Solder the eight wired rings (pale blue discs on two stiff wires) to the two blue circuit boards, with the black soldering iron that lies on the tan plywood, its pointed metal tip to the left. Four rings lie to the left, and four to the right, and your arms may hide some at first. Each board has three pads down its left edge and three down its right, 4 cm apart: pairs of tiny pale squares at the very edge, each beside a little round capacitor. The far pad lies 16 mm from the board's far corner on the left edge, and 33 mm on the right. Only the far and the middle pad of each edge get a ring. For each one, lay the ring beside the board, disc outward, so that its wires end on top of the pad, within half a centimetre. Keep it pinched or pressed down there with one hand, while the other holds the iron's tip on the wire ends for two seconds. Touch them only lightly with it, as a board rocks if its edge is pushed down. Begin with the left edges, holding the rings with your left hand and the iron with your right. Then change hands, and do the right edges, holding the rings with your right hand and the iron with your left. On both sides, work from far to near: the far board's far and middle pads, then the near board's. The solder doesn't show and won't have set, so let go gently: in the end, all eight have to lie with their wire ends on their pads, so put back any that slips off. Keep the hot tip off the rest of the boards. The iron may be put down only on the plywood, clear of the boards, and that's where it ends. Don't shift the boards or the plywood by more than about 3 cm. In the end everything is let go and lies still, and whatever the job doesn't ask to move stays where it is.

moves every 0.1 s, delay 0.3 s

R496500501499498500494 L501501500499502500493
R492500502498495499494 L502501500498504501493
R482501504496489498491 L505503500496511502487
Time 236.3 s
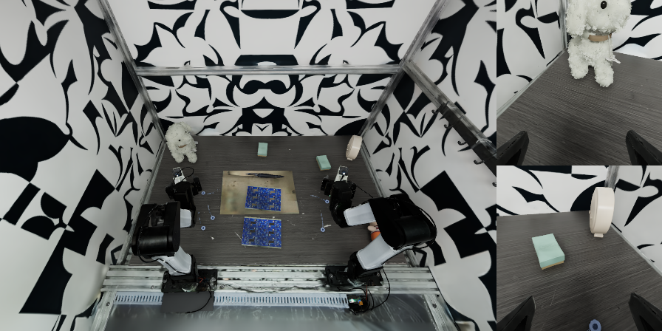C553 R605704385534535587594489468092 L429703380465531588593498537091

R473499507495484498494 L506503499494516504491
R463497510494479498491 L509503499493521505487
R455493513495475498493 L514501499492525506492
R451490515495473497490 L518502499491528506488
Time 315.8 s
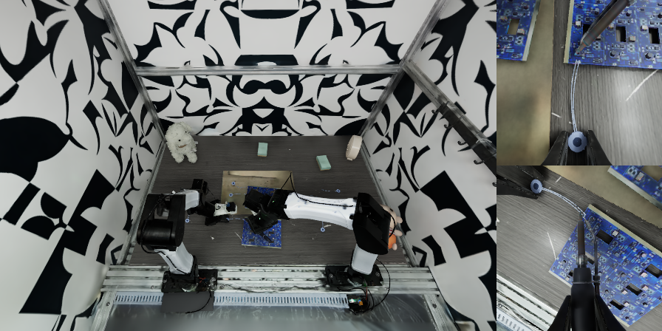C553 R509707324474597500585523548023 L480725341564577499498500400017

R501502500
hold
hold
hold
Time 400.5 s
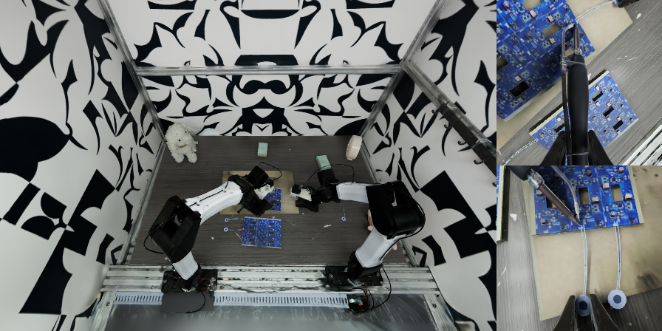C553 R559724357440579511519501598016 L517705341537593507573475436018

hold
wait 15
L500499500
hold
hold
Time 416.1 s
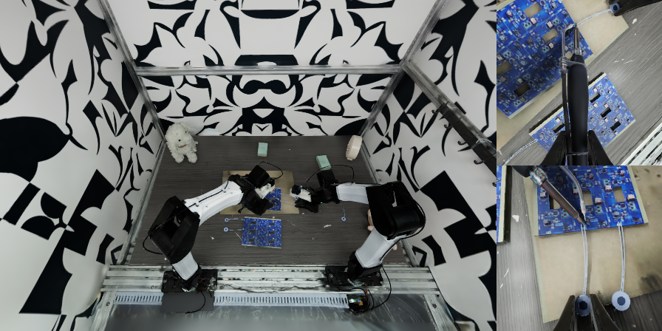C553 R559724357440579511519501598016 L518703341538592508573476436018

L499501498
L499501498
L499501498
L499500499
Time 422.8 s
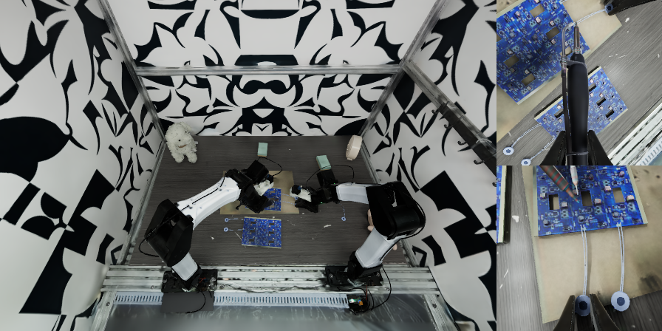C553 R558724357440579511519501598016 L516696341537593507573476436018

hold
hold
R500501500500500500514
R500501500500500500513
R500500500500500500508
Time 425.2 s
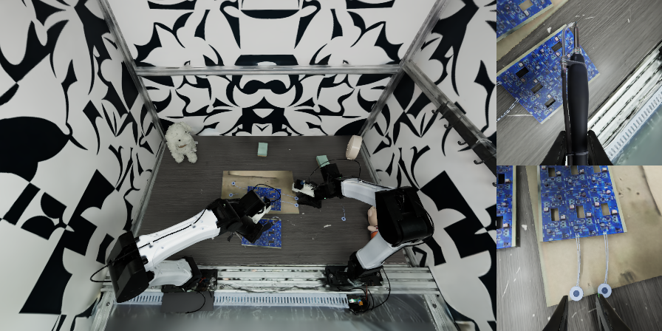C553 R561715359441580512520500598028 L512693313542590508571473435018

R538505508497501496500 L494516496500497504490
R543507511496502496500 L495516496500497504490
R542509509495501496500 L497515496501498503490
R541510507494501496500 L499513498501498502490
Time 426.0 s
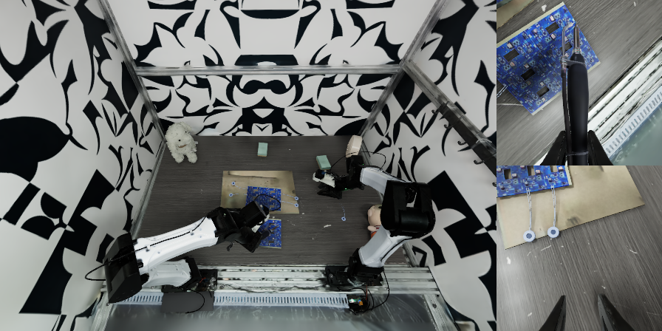C553 R586712370447582519529497596033 L511697308540591507573473437018

R540515504494502496500 L497510500501499503490
R535515503494501496500 L496510500501499503490
R526514500494500497500 L496510500501499503490
R520515498493500498500 L496510500501499503490
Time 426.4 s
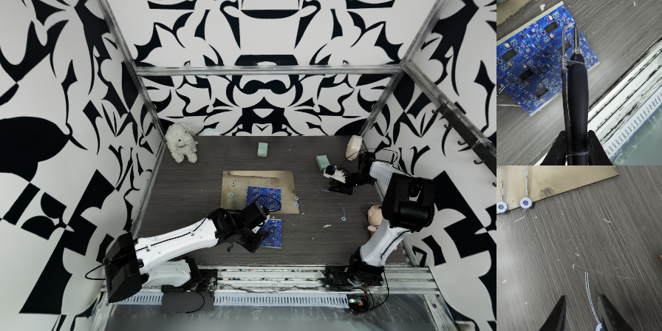C553 R599713375451585521533496594033 L511697307540591508573473437018

R517515497493500498500 L496508500501499503490
R516516496494501498500 L498505501
R514515496494501499500 L499503501
R510516494494500499500 L500502500
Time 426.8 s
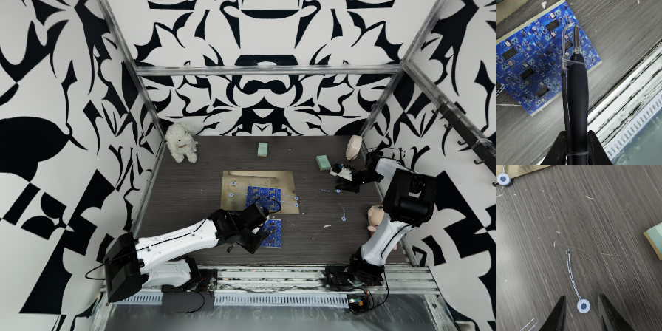C553 R608714378454586521535496594033 L511699307539592508574474437018

R506518495495500500500 L500502500
R503517494495500500500
R502517494495500500500
R502519494495500500500
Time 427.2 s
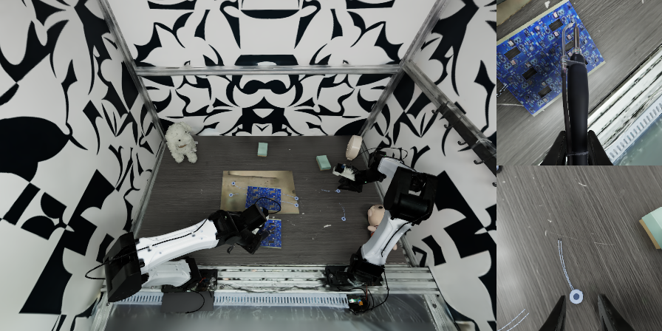C553 R611716379455587520535496593033 L510700307538592510574476438018

R502520494495500500500
R502520493495500500500
R502518493496500500500
R502516492496500500500
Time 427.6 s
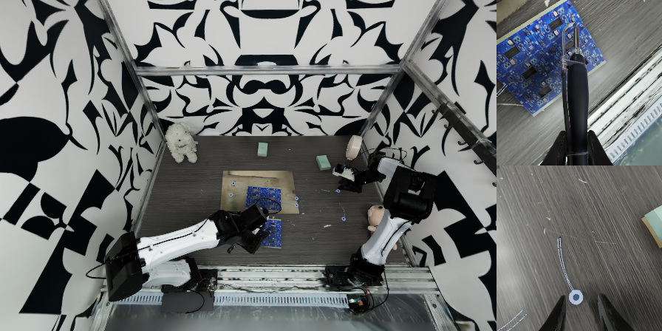C553 R612717379455587520535497594033 L510700307538592509574476438018

R501516491495500500500
R501516490495500500500
R501515490494500500500
R501515490494500501500
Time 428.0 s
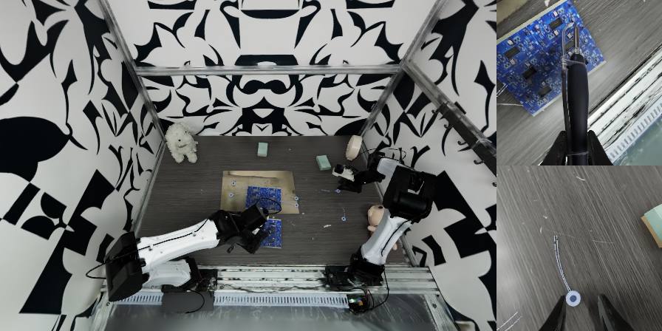C553 R612718380455587520535496594033 L510700307538592509574476438018

R501513491495501501500
R500509493496501501500
R499504496
hold
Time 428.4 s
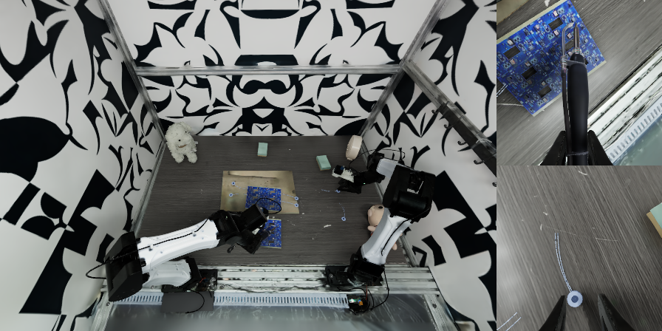C553 R612720379455588519535498594033 L510700307538592509574476438018

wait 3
R500500500
R499502500
R499505500
R500508500
R500510500
R500510501
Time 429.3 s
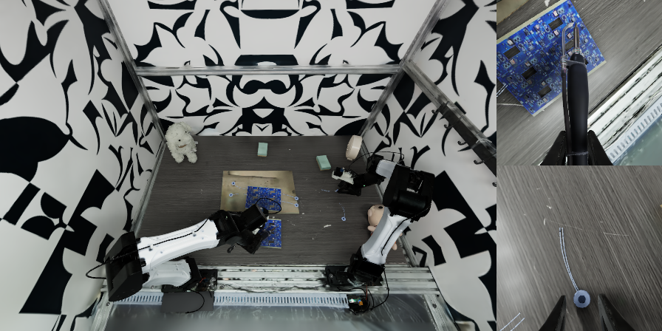C553 R612722377455588516535501594033 L510700307538592509574476438018

R500508501
R500504502
R500502502
R500502502
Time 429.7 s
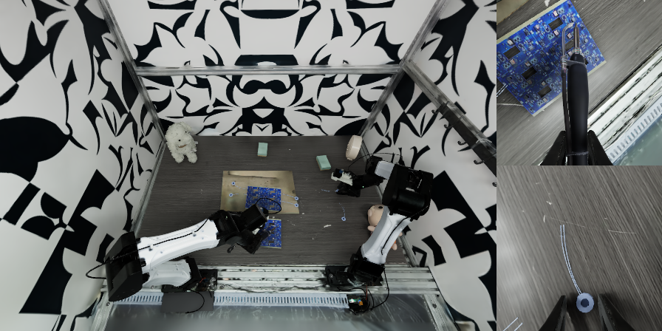C553 R612725376455588515535502594033 L510700307538592509574476438018

R500502502
R500502502
R500502501501500499495
R500501501501500499495
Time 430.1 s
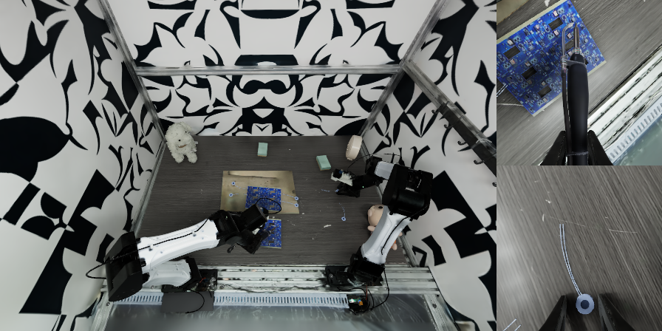C553 R612725377455588515535502594033 L510700307538592509574476438018

R501501500501500499494
R502501500500500499494
R502501500500500498494
R502502500500499498494
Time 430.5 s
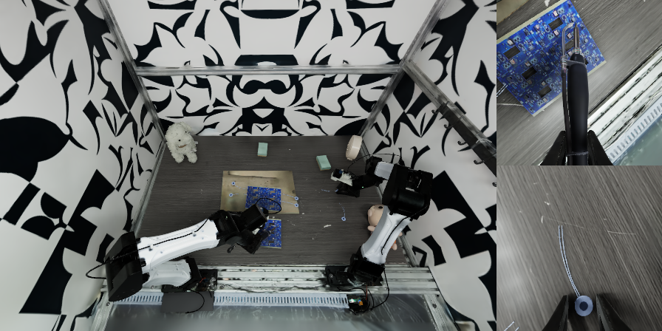C553 R612725377454587516535501593028 L510700307538592509574476438018

R502501500500499498494
R503502500500500498494
R503502500500500498494
R503502500500500498494
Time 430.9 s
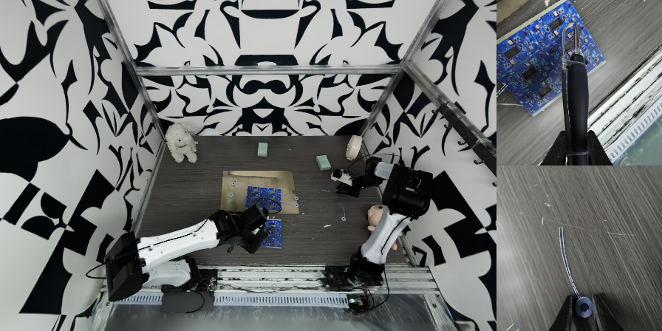C553 R611725377453587517536501593021 L510700307538592509574476438018

R502501499500499498494
R502501499500499498495
R502501500500499498495
R502496499499500498507
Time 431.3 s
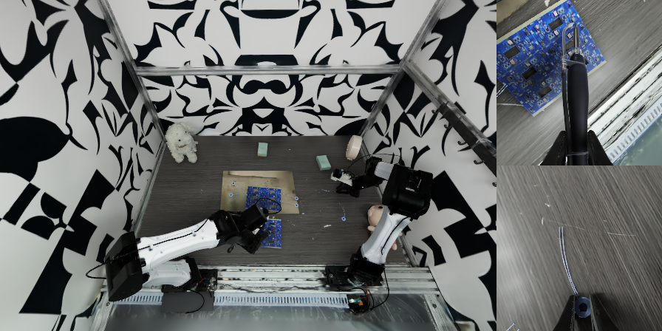C553 R611725377453587517536501593017 L510700307538592509574476438018

R502491500
R503480500
R503469500
R503470501
R501472502
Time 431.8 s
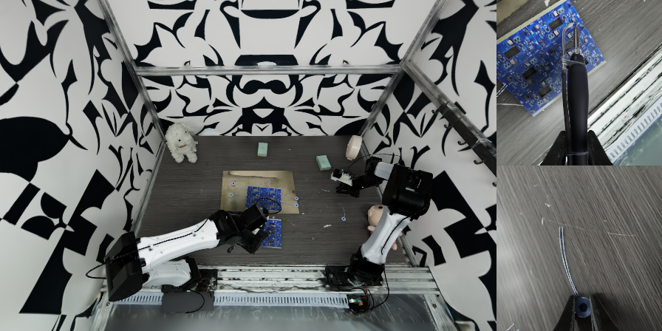C553 R611725377453587517536501593016 L510700307538592509574476438018

R500476503
R499479502
R499479504503500501500
R499479505503499501500
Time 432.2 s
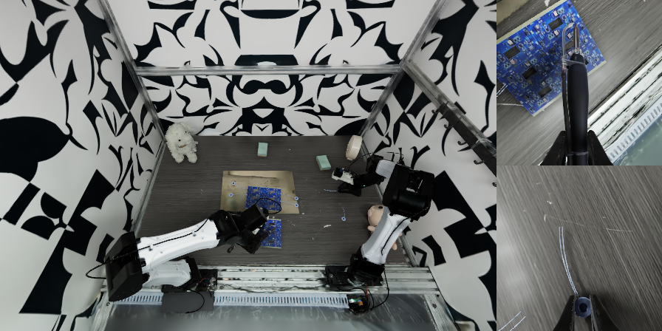C553 R613723376456589514536503593016 L510700307538592509574476438018

R494481501504499501500
R489487495503499502500
R477494483501499503500
R466501473499499504500
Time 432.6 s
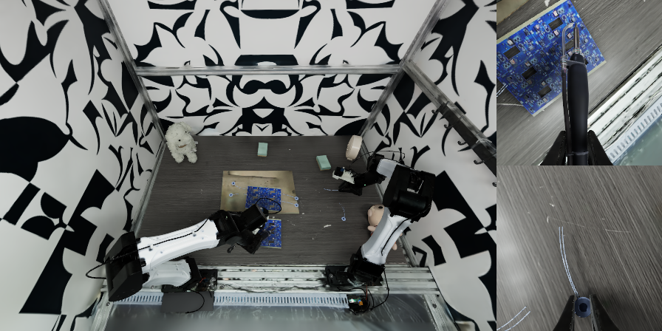C553 R613719377457589516536501593016 L510700307538592509574476438018

R465503475500499504500
R465501478501500504500
R467500481503501504500
R464500478502500504500
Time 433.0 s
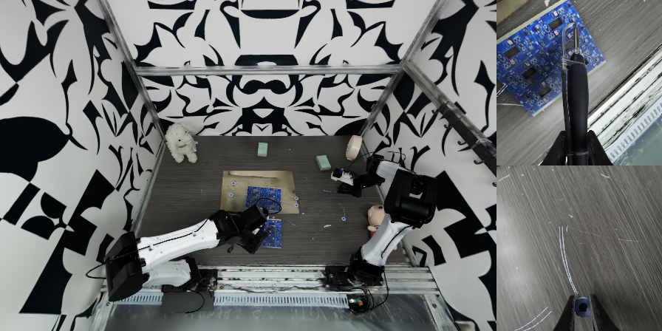C553 R606717369456589514534502594016 L510700307538592509574476438018

R462500477502500504500
R462500477502501504500
R462501477502501505500
R462501476502501505500
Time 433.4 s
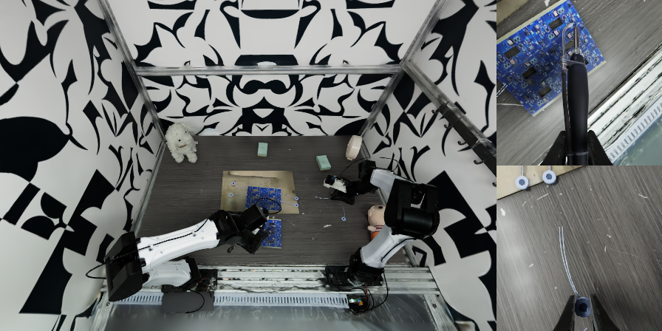C553 R597717362456588514532501595016 L510700307538592509574476438018

R462501477502501505500
R463501477501502505500
R463501477501502505500
R463501477501502504500
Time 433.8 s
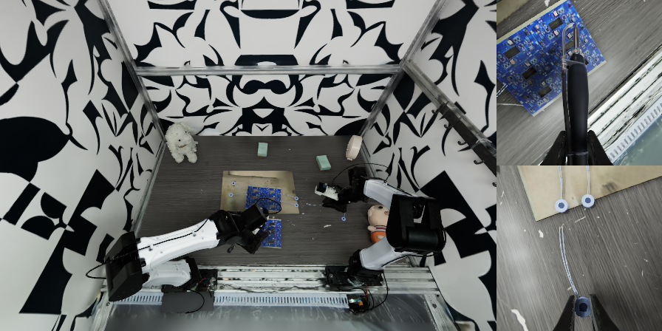C553 R586716353454588515531500595016 L510700307538592509574476438018

R464502477500502504500
R465503477500503503500
R467504477500504502500
R469504479500504502500
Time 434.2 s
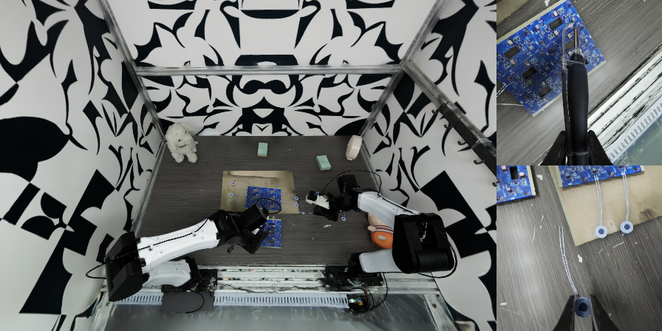C553 R574715343451586514528500596016 L510700307538592509574476438018

R480503490501505502500
R484505494501506502500
R485507495501505501500
R483507492501503501500
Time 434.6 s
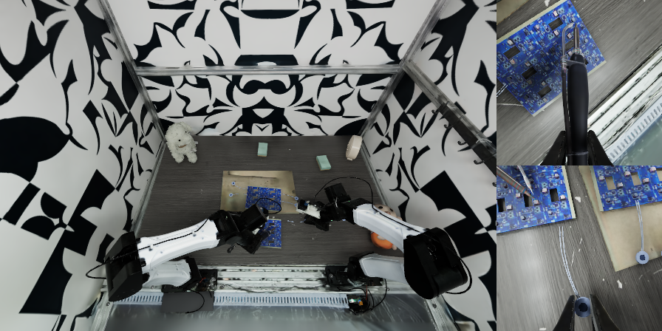C553 R562715333449585512526501597016 L510700307538592509574476438018

R488509497501503501500
R493511502502504501500
R497513504502504501500
R497514504502502501500
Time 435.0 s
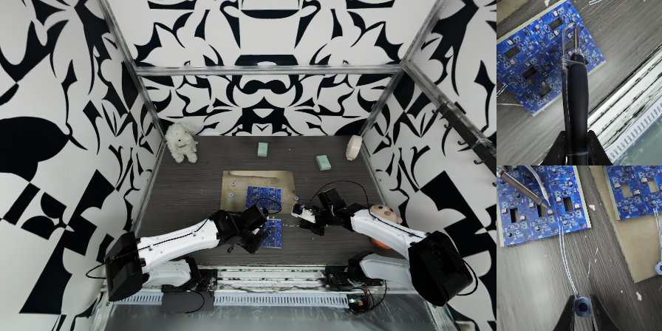C553 R558716329449585512527502596016 L510700307538592509574476438018

R498513505
R497513504
R498513504
R498512503
